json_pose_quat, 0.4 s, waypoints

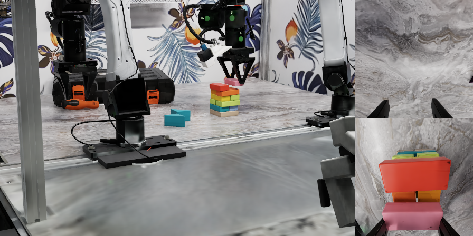R 233 -118 104, -3 -4 -100, 100 -5 -3, 59. L 317 324 82, -1 -1 -100, -1 -100 1, 52. Camera -1104 759 360, 87 -45 -23, -46 -89 0
{"right": {"position": [0.233, -0.118, 0.104], "rotation": [0.004, 0.723, 0.691, -0.023], "gripper": 0.059}, "left": {"position": [0.317, 0.324, 0.082], "rotation": [0.005, 1.000, -0.003, -0.003], "gripper": 0.052}}

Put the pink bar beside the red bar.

{"right": {"position": [0.240, -0.107, 0.098], "rotation": [-0.002, 0.708, 0.706, 0.005], "gripper": 0.049}, "left": {"rotation": [0.004, 1.000, -0.003, -0.003]}}
